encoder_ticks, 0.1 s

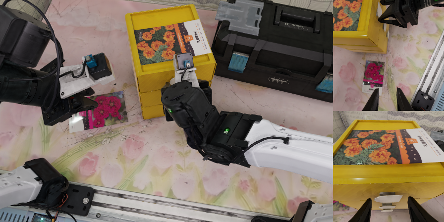R joints 67 85 55 -4 42 22, 263 23 192, 85 31 -43, 35 -94 2, 55. L joints -31 49 73 -79 8 33, 147 191 272, 39 -44 -81, -88 -45 -18, 27. Camera -107 0 744, 47 7 -88, 16 -99 1
2807,3010,2674,2002,2521,2300,55,1701,2610,2880,1151,2145,2425,27

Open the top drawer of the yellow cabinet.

2792,3034,2700,2013,2503,2288,27,1701,2610,2880,1151,2145,2425,27
